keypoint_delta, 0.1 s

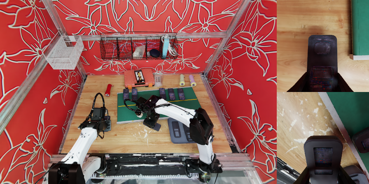R 72 782 333, 5 100 -4, 49 1 87, 47. L -238 802 334, -3 91 41, 100 2 5, 47. Camera 864, -2 79 61, 100 2 0

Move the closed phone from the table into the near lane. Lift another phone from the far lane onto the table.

R522483532509501546476499461 L494512498464494509553496516
